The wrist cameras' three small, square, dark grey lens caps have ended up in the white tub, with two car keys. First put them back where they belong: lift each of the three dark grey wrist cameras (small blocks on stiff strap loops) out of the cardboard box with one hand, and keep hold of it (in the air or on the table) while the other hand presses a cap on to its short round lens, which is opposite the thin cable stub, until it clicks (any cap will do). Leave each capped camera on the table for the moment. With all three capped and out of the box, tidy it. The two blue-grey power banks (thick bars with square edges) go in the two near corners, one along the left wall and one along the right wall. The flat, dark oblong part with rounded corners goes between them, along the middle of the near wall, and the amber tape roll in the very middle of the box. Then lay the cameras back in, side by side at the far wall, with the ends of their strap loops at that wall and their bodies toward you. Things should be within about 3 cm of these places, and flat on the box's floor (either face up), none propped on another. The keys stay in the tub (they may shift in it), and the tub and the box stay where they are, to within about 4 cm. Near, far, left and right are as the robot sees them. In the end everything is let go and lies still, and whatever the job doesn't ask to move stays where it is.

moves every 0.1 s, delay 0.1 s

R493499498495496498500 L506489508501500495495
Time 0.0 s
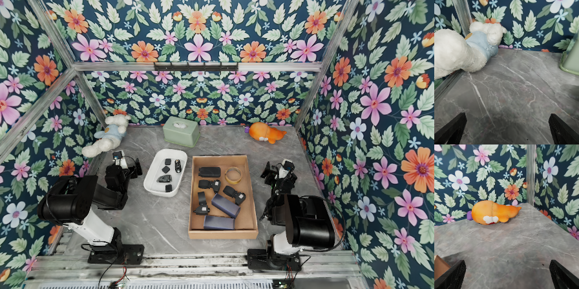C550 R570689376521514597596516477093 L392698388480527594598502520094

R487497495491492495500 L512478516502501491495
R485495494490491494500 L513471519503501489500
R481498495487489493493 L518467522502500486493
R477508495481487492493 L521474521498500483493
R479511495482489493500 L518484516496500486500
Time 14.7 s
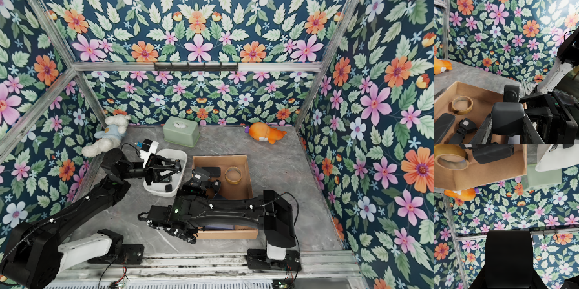C550 R482662341514531594403485519035 L466647346600497505504468405032

R494491498508494491490 L509496490510508496490
R495490498508494492490 L509497490510507496490
R497491498508495492490 L507497490509506496490
R498492499508497494490 L504497492508505497490
R499495499507498494490 L501498493506504498490
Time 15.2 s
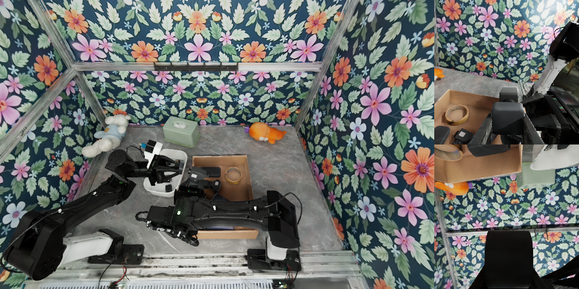C550 R480659341509528596401491512035 L470646344600493498496475403032

R500497499507499495490 L500498493505503498490
R501498499506499495490 L500499494505503499490
R501498499506499496490 L500500494504503499490
R501498499505500497490 L500501495503502499490
R500497500504500498490 L500501496
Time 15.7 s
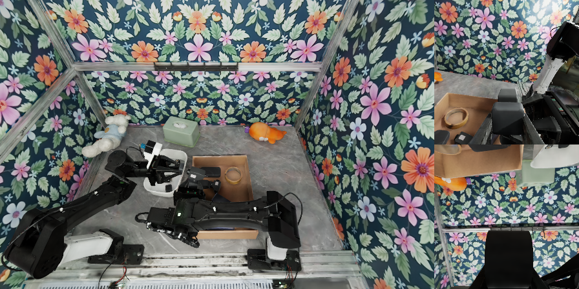C550 R479659341508526596401493510035 L470645343600492496494478403032

R500497500
hold
hold
R500502500
R500503500
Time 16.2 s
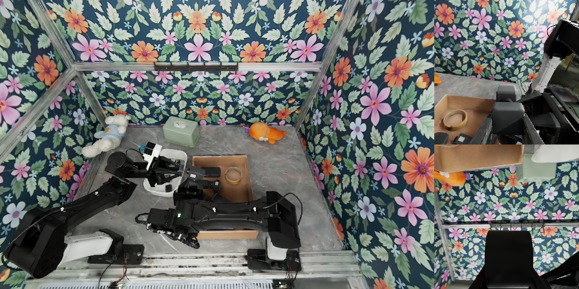C550 R480658341509521597401494510035 L470645342599491494492480402032

R500503500
R500502500 L503501502499501506490
R500502500 L505502502498503512490
R500502500 L504499502499503511490
R499502500 L501498499500502507490
R499502500 L500505497499501504490
R499503500 L500503498
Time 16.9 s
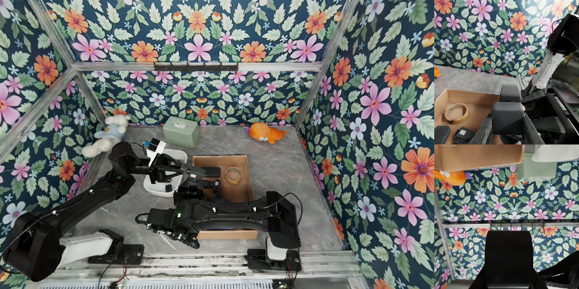C550 R480657341509521597401494510035 L471646343600500492493477403033

R499503500
R499503500 L499498500
L499497500
L500496500
L500496500
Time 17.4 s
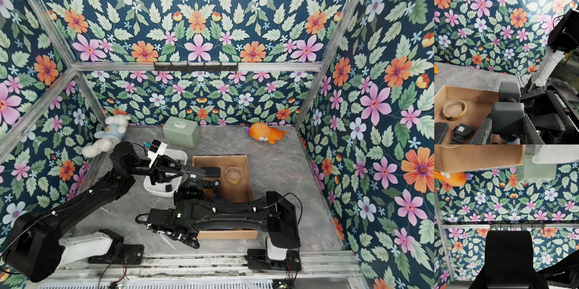C550 R480658341509522597401495510035 L471647342600501492492476403032

L500496500
L500497500
L500497500
L500497501
L500498501
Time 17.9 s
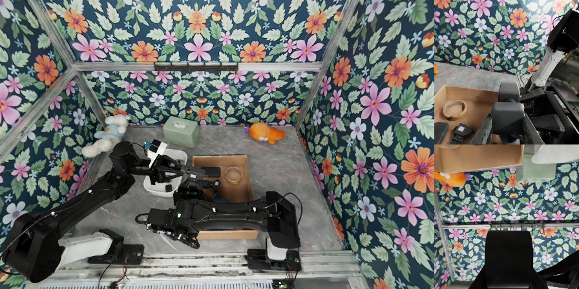C550 R480658341509522597401494510035 L471647342600501492492476403032

L500498501
hold
hold
L502500500
L503501499498500500490
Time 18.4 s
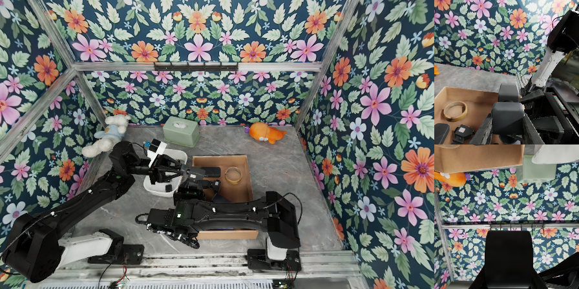C550 R480658341509522597401495510035 L471646342600501492492477403033

L505502499
L506503499
L508504499
L509504499
R500502499 L507504499
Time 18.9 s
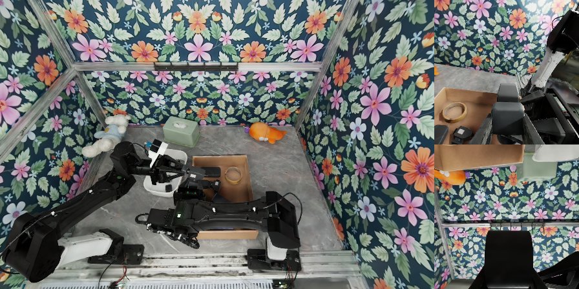C550 R480658341509520597401495510035 L473646342600501492492477403033

R499502499 L504503500
R499502499 L503502500
R499502499 L502502500
R499502499 L502502500
L502502499
L502502499
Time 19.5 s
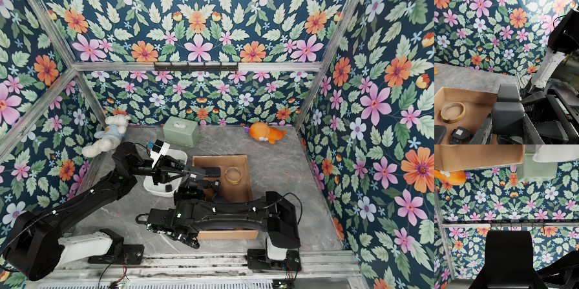C550 R480658341509521597401495510035 L474646342600501492492476403033

hold
R498501500
R498500500
R498500500
hold
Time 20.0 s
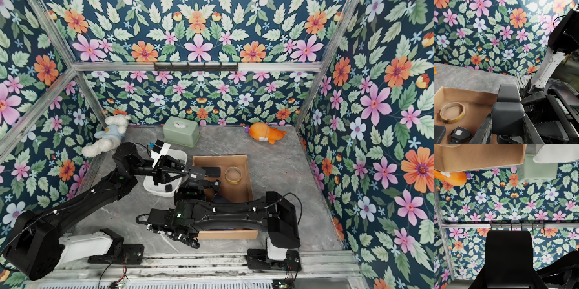C550 R480658341509521597401495510035 L474647342600501491492475403033

hold
R490495498502498504490 L503506495498502502490
R481491495504497507490 L505512491495504504490
R473487493505496510490 L507518486491507505490
R466482491507495513490 L510524482488509507490
R459477489509494516490 L512530478485510508490
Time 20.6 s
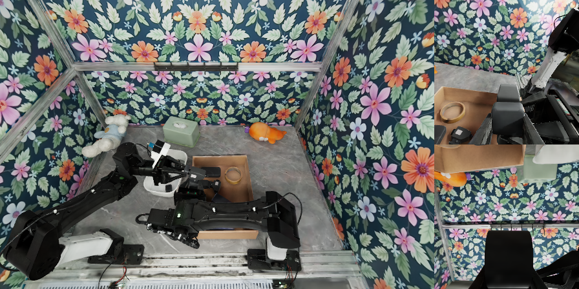C550 R480658341509522597401495510035 L474647342600501492492475403033

R453472486510493519490 L514536474482512510490
R454472486510493518490 L513536474482512510490
R460472487510494516490 L511535475483512510490
R500500500500500500490 L500500500500500500490
R500500500 L500500500500500500490
